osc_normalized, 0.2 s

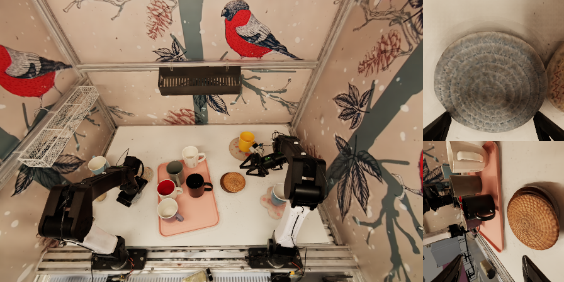R 326 -213 134, -4 84 -54, 0 -54 -84, 65. L 260 306 22, 8 13 -99, 90 -43 2, 90. Camera -127 -65 877, 65 1 -76, -1 -100 -1

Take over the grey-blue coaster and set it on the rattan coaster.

[-0.019, 0.182, 0.031, 0.012, -0.039, 0.030, -0.26, -0.007, 0.009, 0.050, 0.003, -0.005, -0.007, -0.87]
